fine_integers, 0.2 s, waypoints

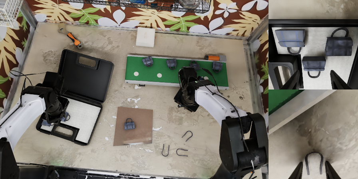R 358 -220 14, 12 -8 -99, -50 -86 1, 40. L 252 314 53, 1 10 -99, 98 -21 -1, 55. Camera 62 -3 875, 37 2 -93, 8 -100 1
35768,-21985,1393,29811,-8012,2149,4015,25178,31363,5301,-23909,-19232,-1091,5454

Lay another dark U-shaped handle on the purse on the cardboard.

35662,-21989,1394,29817,-7988,2027,2579,25182,31339,5326,-23909,-19232,-1092,5378
